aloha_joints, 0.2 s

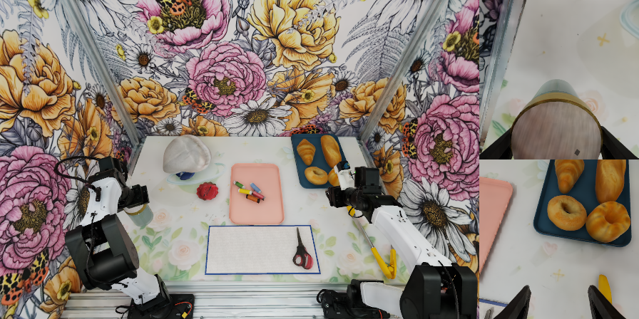R joints -2 72 47 -25 -8 -9, 339 -295 140, 66 11 -75, 17 -99 0, 59. L joints 25 91 69 -52 2 5, 311 444 114, 26 8 -96, 34 -94 1, 82. Camera -131 53 886, 65 0 -76, 0 -100 -1
[0.439, 1.596, 1.212, -0.906, 0.030, 0.080, 0.88, -0.040, 1.252, 0.826, -0.433, -0.137, -0.153, 0.63]

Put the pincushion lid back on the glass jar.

[0.433, 1.603, 1.205, -0.925, 0.014, 0.078, 0.81, -0.040, 1.252, 0.826, -0.433, -0.137, -0.153, 0.64]
